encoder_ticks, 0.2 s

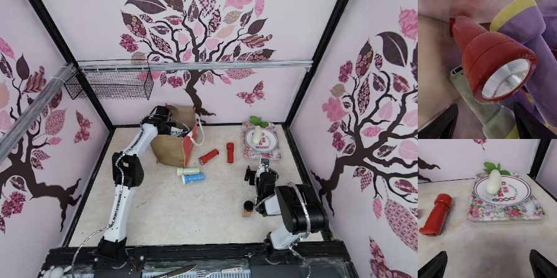R joints 4 92 13 59 9 5, 360 -306 89, 94 -9 -34, -10 -99 -3, 93. L joints -15 149 143 -55 6 87, 589 140 99, 45 -21 -87, -86 16 -49, 68. Camera -128 -59 913, 64 0 -77, -2 -100 -1
2088,3093,2195,2721,2147,2108,93,1878,3740,3670,1426,2113,3034,68

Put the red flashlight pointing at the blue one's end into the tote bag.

2088,3093,2195,2721,2147,2108,93,1872,3645,3624,1511,2069,2867,69
